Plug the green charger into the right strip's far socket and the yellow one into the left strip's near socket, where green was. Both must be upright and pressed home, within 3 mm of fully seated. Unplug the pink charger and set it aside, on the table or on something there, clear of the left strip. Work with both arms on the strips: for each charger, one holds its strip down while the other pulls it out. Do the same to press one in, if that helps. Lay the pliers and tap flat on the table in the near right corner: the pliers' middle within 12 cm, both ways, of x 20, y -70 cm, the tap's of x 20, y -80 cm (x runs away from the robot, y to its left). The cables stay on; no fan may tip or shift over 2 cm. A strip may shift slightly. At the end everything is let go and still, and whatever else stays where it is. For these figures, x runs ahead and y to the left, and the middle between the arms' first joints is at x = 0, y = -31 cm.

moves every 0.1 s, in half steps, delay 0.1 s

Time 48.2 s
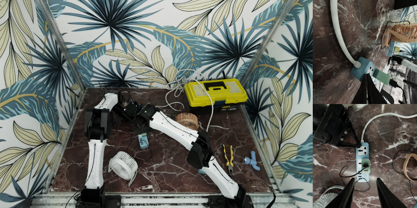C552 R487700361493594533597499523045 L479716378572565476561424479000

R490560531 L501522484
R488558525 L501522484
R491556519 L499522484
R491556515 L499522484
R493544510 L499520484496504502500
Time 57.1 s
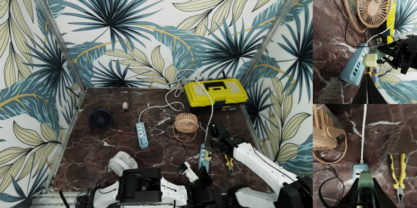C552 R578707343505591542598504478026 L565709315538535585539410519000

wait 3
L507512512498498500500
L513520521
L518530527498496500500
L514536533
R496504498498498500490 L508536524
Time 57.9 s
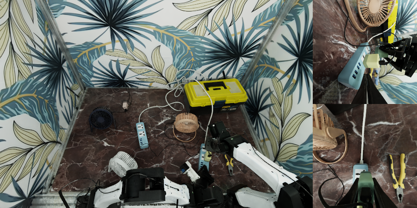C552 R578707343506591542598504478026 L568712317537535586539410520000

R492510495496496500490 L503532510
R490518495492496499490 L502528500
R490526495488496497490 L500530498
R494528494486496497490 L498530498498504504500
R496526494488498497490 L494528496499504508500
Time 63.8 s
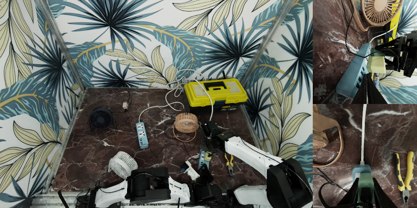C552 R576714344510594533597498476026 L569715320537532587533408520000

R502504494498496502520 L490532497497502510500
R500504494498496502520 L490532497497502510500
R502504494498496502518 L490532497497502510500
R502504496 L490532497497502510500
R504504496 L490532497497502510500
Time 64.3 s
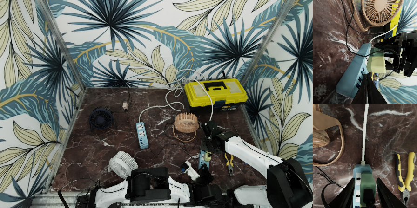C552 R576714344509594533597498478044 L569715320537532587533408520000

R504504494 L490532497497502510500
R503486492 L490532497497502510500
R503466490 L490532497497502510500
R503440488 L490532497497502510500
R501416486 L490532497497502510500
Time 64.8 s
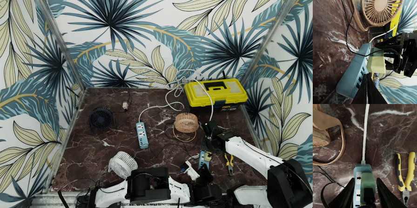C552 R575713344508594533598499478045 L569715320537532587533408520000

R498416470 L490532497497502510500
R495426452498504500500 L490532497497502510500
R491464428496506500500 L490532497497502510500
R491494414494510498500 L490532497497502510500
R500528432496510496500 L490532497497502510500
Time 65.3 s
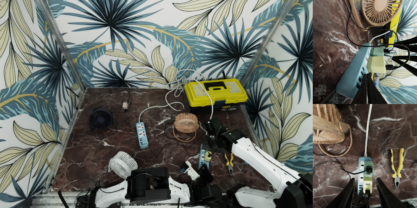C552 R573701338505594534598502480045 L569715320537532587533408520000

R509554449494512494500 L490532497497502510500
R516560471496510492500 L490532497497502510500
R519558481496508492500 L490532497497502512500
R517550489495506490500 L488532497497502512500
R519558487493506490500 L488532497497502512500
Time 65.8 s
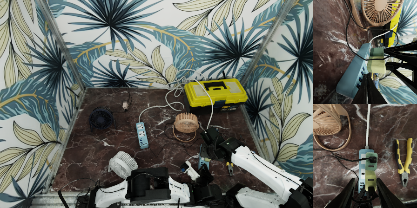C552 R571706333504593536597504477045 L569715320537532587533408520000

R517554481490504493500 L488532497497502512500
R514554475486502493500 L488532497497502512500
R514554465482502493500 L488532497497502512500
R514554461478502493500 L490532497497502512500
R509546457476500496500 L488532497497502512500
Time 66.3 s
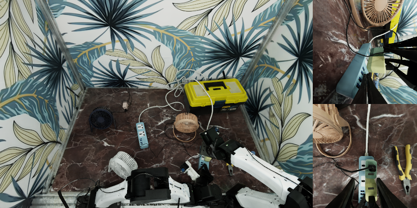C552 R572708337507590542597504476045 L569715320537532587533408520000

R509536457478500497500 L490532497497502512500
R508512475490502499500 L490530497497502512500
R511506481494502496500 L488532497497502512500
R511502487496502496500 L488532497497502512500
R509500489 L490532497497502512500
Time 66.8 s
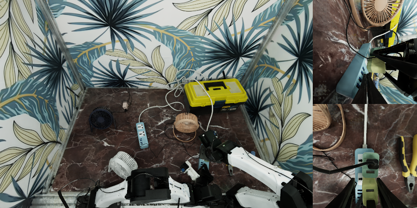C552 R572714333506594534597502476045 L569715320537532587533408520000

R508500494 L488532497497502512500
R506502494 L488532497497502512500
R506502498 L490532497497502512500
R506502498 L490530497497502512500
R506502498 L488532497497502512500
R506502498 L490532497497502512500
R506500498 L488532497497502512500
R504500498 L490532497497502512500
R504500498 L490530497497502512500
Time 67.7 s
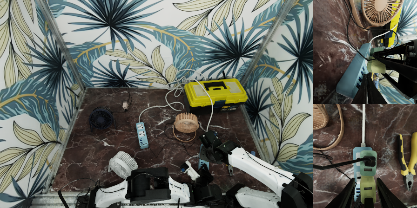C552 R572714332507594533597501475045 L569715320537532587533408520000

L488532497497502512500
L488530497497502512500
L488530497499502512500
L488532497497502512500
L490532497497502512500
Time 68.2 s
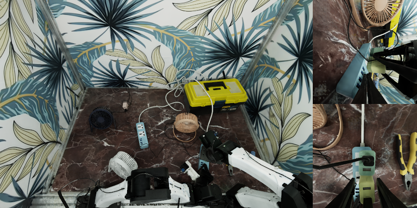C552 R573714331508594533597500475045 L569715320537532587533408520000

L488532497497502512500
R500500502500500500460 L488530497497502512500
R500500500500500500460 L490530497497502512500
R498500502500500500474 L488532497497502512500
R496500502500500502474 L488532497497502512500
R496500502500500502474 L488532497497502512500
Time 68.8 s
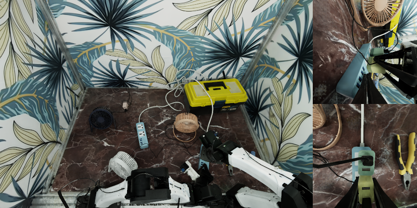C552 R573714331509594533597500475027 L569715320537532587532408520000

R496500502 L488532497497502512500
R496500502 L488532497497502512500
L488532497497502512500
R496500502 L488532497497502512500
R496500502 L488532497497502512500
R496500502 L488532497497502512500
R496500502 L488532497497502512500
R496500502 L488532497497502512500
R496500500 L488532497497502512500
R496500502 L488532497497502512500
L488532497497502512500
L488532497497502512500
L488532497497502512500
R496496502496500502490 L490534495498502506500
R496490502492500503490 L490538493500500500500
R496484502490500505490 L489544491
R496478502488498505490 L487550491
R496474502488498507490 L487550491499502510500
R496470502488496505490 L488550493497504514500
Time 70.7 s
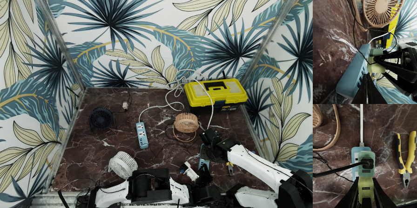C552 R574713331509596528596499473026 L569715320538528588526405519000

R494464502492496504490 L488550493495504516500
R494458502494494504490 L486550493495504518500
R494450502498494504490 L490532497495504518500
R496452502 L494514500495504518500
R496454506 L490494507495504518500
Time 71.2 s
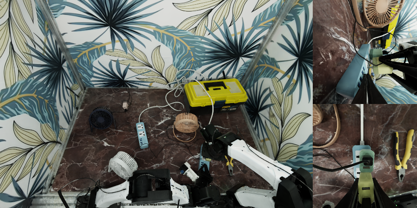C552 R573710330508598520597498474026 L569715319538527588524405519000

R495452512506498504490 L485474511495504518500
R493448516510498505490 L455448525497504518500
R493448516510498505490 L426422537499502516500
R493446516512498505490 L398390561502500524500
R493444518512498505490 L395360577504498528500
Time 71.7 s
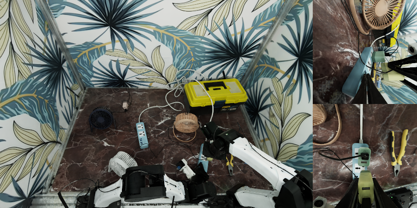C552 R574705329508598517597497475026 L561715322537537585541411521000

R487432521512498505490 L397332585504500530500
R482422525512496505490 L403312582506504528500
R456410539514492505490 L386324573506510532500
R433408550512488503490 L370348564506514536500
R396420565512482501490 L353378553505516540500
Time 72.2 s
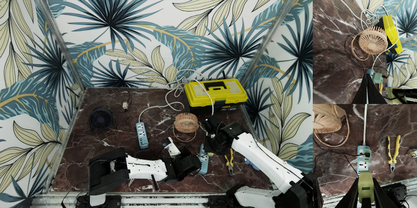C552 R570694332506598520597498477026 L537696338525550583567429522000

R374430574512482501490 L349390546503520540500
R357446577514482501490 L346400536502522538500
R351456578516482501490 L344404532504526536500
R346468574518482503490 L341410524504528536500
R344474572518480503490 L343414522506530536500
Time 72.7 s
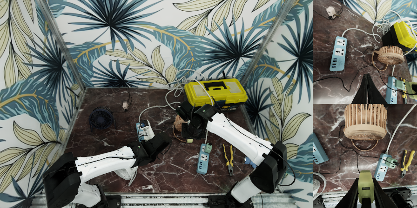C552 R542685345503598522600499493026 L502687346515564575589458518000

R342484570520480503490 L347410514506532534500
R340492568520480503490 L346408506508536534500
R341512558518480503490 L349404495510540533500
R345528552518478505490 L353396489514542533500
R360550541516480503490 L375390484518544529500
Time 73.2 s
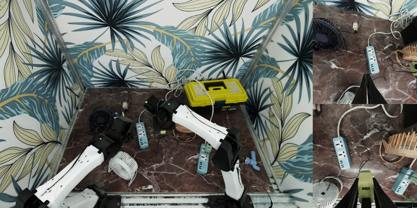C552 R509688357498596527600500508026 L466682347507575566598484508000

R372562536516480503490 L395380487522544525500
R404560534514486503490 L431384490527542518500
R430554536514490505490 L456392495529536516500
R460552533510494503490 L484406501533528510500
R468546532510496503490 L499412510535518508500
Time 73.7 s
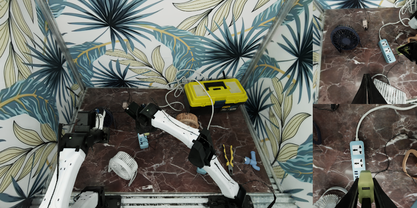C552 R490703361496596529598499517026 L445676342510581558599495490000

R474522530512498505490 L501414518536510506500
R478508525510498507490 L497412522538502504500
R481502523510498505490 L496410526540498503500
R483502521510498505490 L494408528540496503500
R483502521510500505490 L492416527538496504500
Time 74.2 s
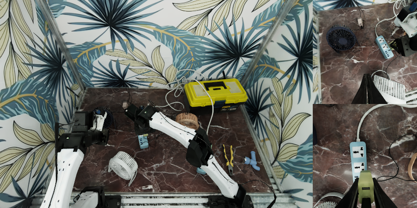C552 R488707363496595530598499519026 L446674340514581558598496482000

R483502521508500505490 L494440524530496502500
R487502517508500503490 L493470518518496503500
R491502515506500504490 L493490514508496501500
R493500510 L495498508
R496500506 L496502504
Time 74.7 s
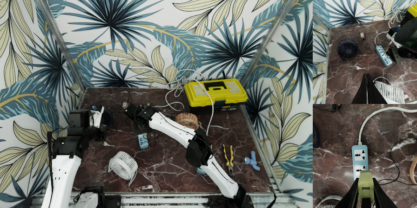C552 R487707365494594533598500519026 L446665343513571569598500482000

L498504500
L500506500
L500508498
L500506498
L500506498
